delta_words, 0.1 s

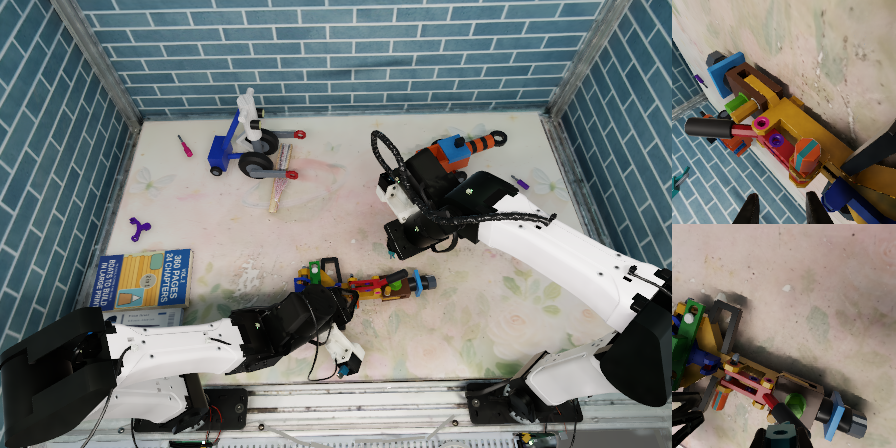R 101 676 360, -32 92 22, 86 18 49, 16. L 14 754 282, 58 59 56, -68 73 -7, 28. Camera 833, -1 86 51, 100 1 0

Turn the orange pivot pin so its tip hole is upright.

R right 0 tipaway 0 close 16 L left 15 up 17 away 1 tipnear 4 cw 1 tipleft 1 open 1
